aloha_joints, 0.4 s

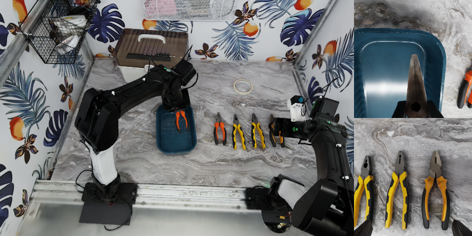R joints -22 56 40 -43 -21 -16, 247 -342 125, 57 15 -81, 4 -99 -16, 84. L joints -38 104 87 -57 -3 -49, 317 57 131, 24 -13 -96, 16 -97 17, 18. Camera -183 35 834, 54 3 -84, 4 -100 -1
[-0.670, 1.808, 1.522, -1.000, -0.045, -0.859, 0.19, -0.384, 0.986, 0.691, -0.747, -0.365, -0.283, 0.89]

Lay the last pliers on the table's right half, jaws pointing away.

[-0.519, 1.544, 1.197, -0.560, 0.382, -0.861, 0.00, -0.235, 1.028, 0.708, -0.797, -0.811, 0.100, 0.95]
